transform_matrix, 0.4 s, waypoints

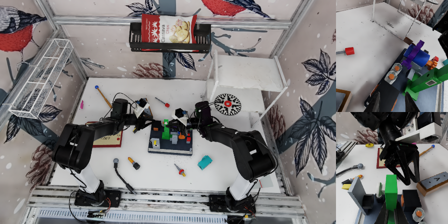R 318 -5 151, 4 97 -26, 100 -5 0, 10. L 371 84 109, 30 -86 -42, -84 -45 31, 32. Camera -108 -19 932, 54 2 -84, 4 -100 0
right matrix: 0.012 0.999 0.044 0.318 0.257 -0.046 0.965 -0.005 0.966 0.000 -0.257 0.151; gripper: 0.010
left matrix: 0.456 -0.838 0.301 0.371 -0.254 -0.446 -0.858 0.084 0.853 0.315 -0.417 0.109; gripper: 0.032

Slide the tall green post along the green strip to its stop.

right matrix: 0.012 0.999 0.043 0.318 0.248 -0.045 0.968 -0.010 0.969 -0.001 -0.249 0.142; gripper: 0.000
left matrix: 0.456 -0.838 0.300 0.371 -0.256 -0.447 -0.857 0.084 0.852 0.314 -0.418 0.109; gripper: 0.031
